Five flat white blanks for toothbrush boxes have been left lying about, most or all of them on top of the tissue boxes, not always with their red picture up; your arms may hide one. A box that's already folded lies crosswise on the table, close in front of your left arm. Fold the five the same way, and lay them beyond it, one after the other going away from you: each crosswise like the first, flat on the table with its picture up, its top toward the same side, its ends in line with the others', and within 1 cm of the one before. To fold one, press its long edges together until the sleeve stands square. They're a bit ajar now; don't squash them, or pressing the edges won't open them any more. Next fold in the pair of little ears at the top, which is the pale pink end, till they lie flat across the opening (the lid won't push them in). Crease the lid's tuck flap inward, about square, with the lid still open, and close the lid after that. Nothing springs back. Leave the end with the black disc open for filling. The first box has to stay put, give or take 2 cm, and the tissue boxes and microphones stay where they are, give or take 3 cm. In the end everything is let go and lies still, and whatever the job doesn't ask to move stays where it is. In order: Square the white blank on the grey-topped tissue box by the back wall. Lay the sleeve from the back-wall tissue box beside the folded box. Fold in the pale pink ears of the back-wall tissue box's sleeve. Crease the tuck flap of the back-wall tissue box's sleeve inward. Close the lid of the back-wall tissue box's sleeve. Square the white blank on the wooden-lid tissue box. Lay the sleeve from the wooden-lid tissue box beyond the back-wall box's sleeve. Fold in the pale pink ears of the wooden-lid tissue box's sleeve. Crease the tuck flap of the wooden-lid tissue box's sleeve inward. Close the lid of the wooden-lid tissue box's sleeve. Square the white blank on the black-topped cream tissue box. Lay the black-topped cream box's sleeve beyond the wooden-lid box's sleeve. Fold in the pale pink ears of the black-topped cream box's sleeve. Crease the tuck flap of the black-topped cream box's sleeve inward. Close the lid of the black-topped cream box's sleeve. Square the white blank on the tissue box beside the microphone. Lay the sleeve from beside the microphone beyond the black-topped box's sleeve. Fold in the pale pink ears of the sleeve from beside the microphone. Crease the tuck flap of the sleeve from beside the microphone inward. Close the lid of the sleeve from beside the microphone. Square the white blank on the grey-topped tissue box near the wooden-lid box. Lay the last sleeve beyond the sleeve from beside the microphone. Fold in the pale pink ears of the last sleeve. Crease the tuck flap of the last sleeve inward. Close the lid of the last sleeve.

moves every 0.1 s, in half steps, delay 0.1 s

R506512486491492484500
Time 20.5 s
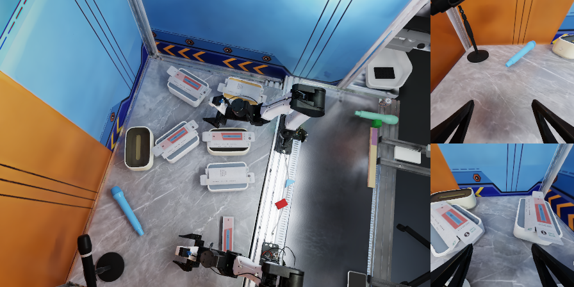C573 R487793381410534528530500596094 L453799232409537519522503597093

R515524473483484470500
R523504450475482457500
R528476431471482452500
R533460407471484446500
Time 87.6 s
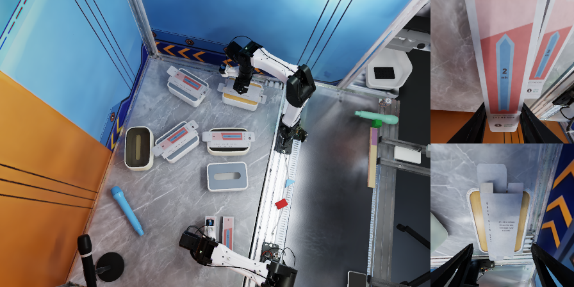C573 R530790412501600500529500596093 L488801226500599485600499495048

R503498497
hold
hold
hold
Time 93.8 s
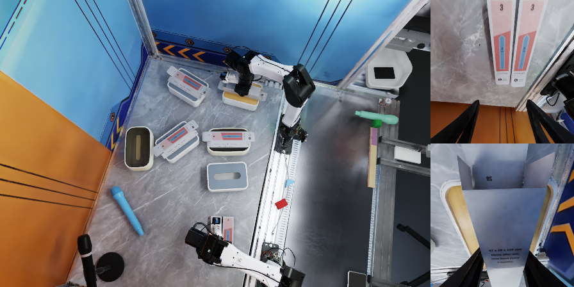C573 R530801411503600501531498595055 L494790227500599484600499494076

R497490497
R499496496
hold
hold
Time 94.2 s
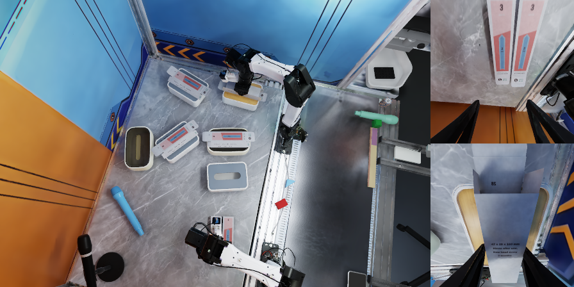C573 R530800410502600499530500595055 L494790227500599484600499494076

hold
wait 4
R501506502508500500508
R501512502515500495508
R501512502513500496500
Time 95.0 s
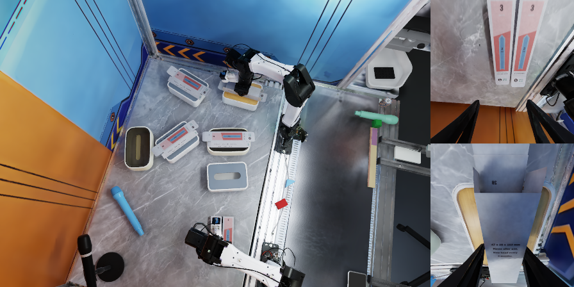C573 R530801411502600500530499595062 L494790227500599484600499494076

R502508501512500497500
R503500503508502500500
R505500503508502500500
R504500499506502500500
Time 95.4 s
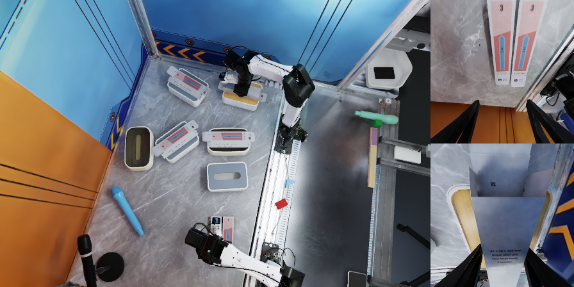C573 R530802411503600502529497596062 L494790227500599484600499494076

R504500499506502500477
R504498499504502501477
R500496500504502501487
R500498500502502501492
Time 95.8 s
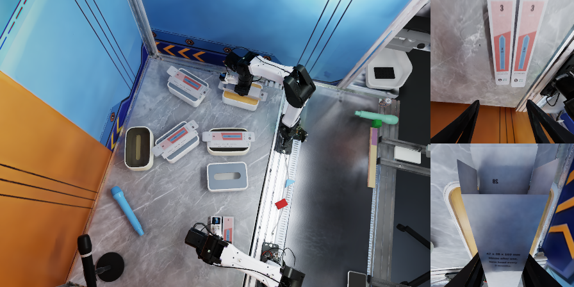C573 R530802410504600504530495595048 L494790227500599485600499494076

R500500500500500500492
R500500500500500500492
R501490498 L500500515516504504500
R505480496498500499490 L500498529533508507500
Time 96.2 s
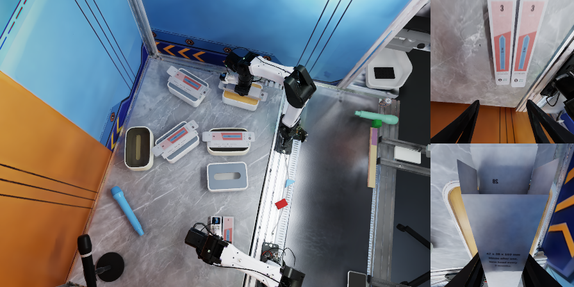C573 R530802410504600505530494595048 L494790228500599486600499494076

R505460494 L502488548555512517500
R505442494 L504476562569514523500
R495426491497496503490 L504460578580518531500
R492418481495490504490 L501450589583522534500
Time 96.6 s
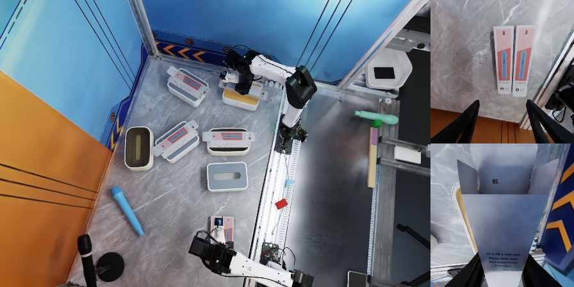C573 R530795410503600505531494595048 L495787233491599514599511492076

R488420460496470520490 L502444598584526536500
R484422438494450537490 L500438600584530536500
R488424416496436551490 L500434600582534538500
R486428402498430557490 L498428599580536539500
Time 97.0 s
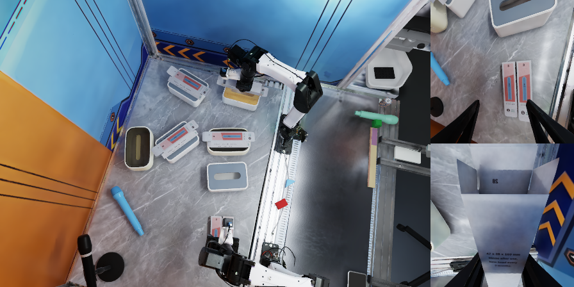C573 R529782405487599507516495599048 L497780245479583552595530490076

R483440392498428557490 L500424598577540542500
R474444391499428559490 L502420598576544544500
R470448390499428559490 L503418595572546547500
R469448388499430559490 L507416594571550548500
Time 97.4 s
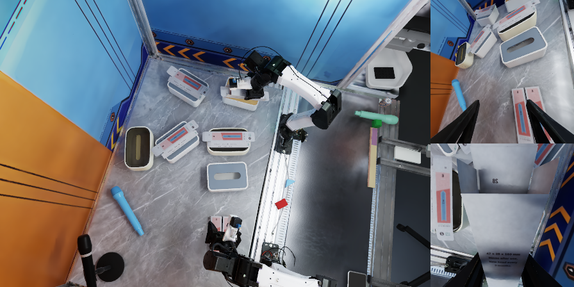C573 R529773388459591500486493599048 L497773257478556580586550489076

R468448384501430558490 L509416593567552551500
R467448382501432558490 L515416594563556552500
R467448382501434558490 L517422591560558555500
R466450385501438558490 L518428589556558556500
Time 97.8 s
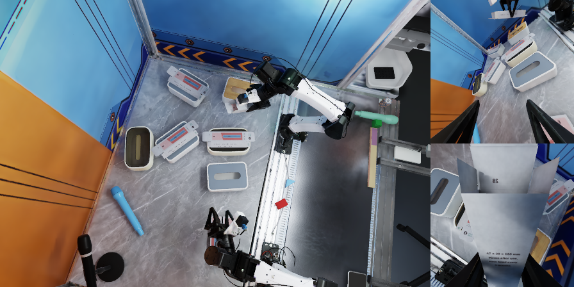C573 R526766368437575483455482588048 L498766273494524597568572487076

R466450385501438558490 L518438580549552554500
R464450386503440560490 L520446573543548552500
R462446386504440562490 L518454561535538546500
R460444385502440564490 L517464551528532540500
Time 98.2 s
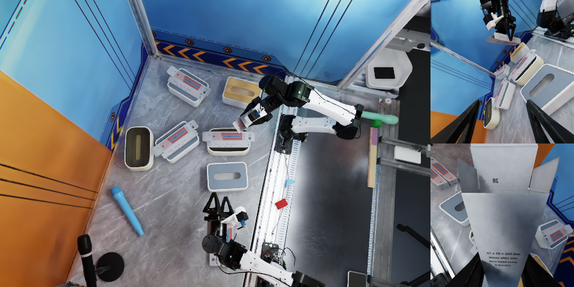C573 R524762349428558462436465568048 L500763284513507599551585487076

R461440382501440566490 L514470540524522531500
R462436378500440571490 L510474533518516524500
R467432374499436573490 L506474521513510517500
R471428375497436576490 L504474513510506512500
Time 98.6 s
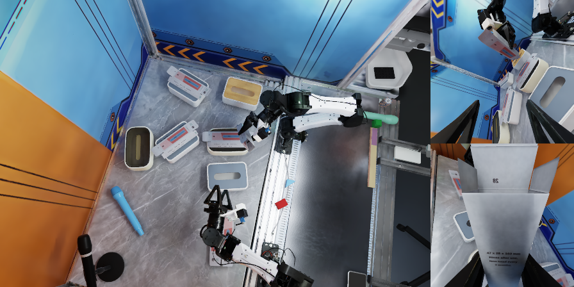C573 R522760331431542441428448547048 L501762288520503598542590489076

R476426376496434578490 L503478510507504508500
R482430376495430581490 L502482508506502505500
R488438383493430581490 L502484508504502505500
R494440389491430584490 L502486508
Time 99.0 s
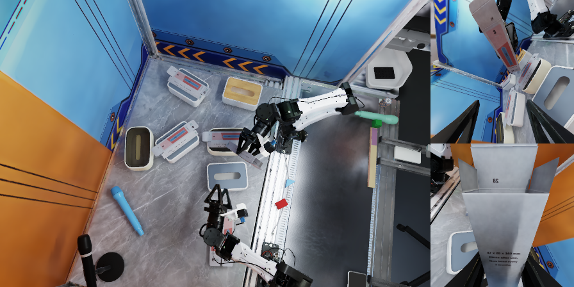C573 R519756312446523419433430524048 L501761288520501598540591490076

R500446408490436578490 L502488508
R503448424489440574490 L500494506
R504456451488452564490
R504460465489460555490
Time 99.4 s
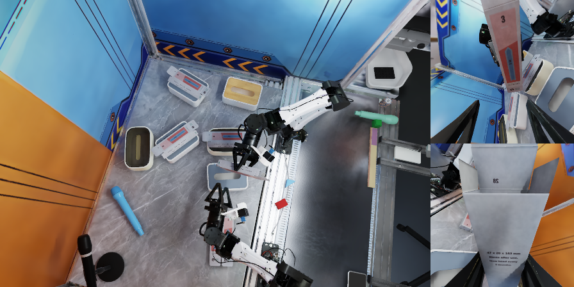C573 R516755299467510406447416510048 L501759289522501598538592491076

R501468481492474542490
R495474491493484531490
R495476497494492523490
R496480499497494518490
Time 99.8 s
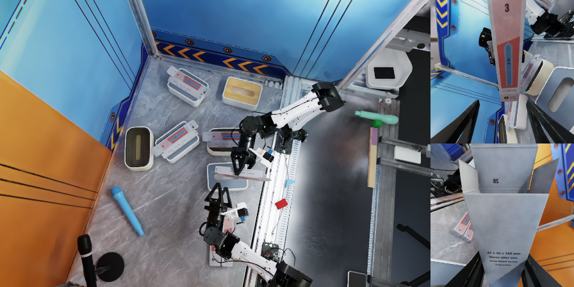C573 R516753297476503403457410508048 L501759289522501598538592491076

R496484499498496513490
R496488499499496511490
R494488500499498511490
R494488500499498511490
